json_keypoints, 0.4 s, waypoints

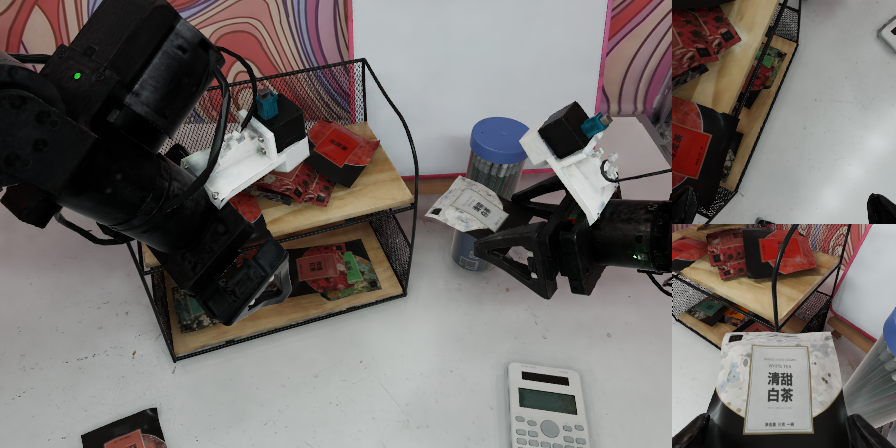R 308 -168 186, 55 71 -44, 79 -61 -1, 73. L 247 76 221, 35 -38 -86, -78 -62 -4, 94. Camera -65 -5 572, 70 1 -71, -1 -100 -2
{"right": {"points": [242.0, -253.5, 239.4, 270.8, -139.7, 186.6, 344.3, -197.0, 185.5]}, "left": {"points": [205.9, 121.3, 323.6, 203.0, 40.3, 218.4, 291.6, 111.1, 222.7]}}

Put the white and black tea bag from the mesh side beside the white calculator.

{"right": {"points": [232.6, -256.1, 198.5, 275.8, -148.5, 145.0, 339.1, -208.2, 147.0]}, "left": {"points": [250.9, 87.1, 338.0, 267.0, 5.2, 234.7, 347.2, 85.3, 246.5]}}
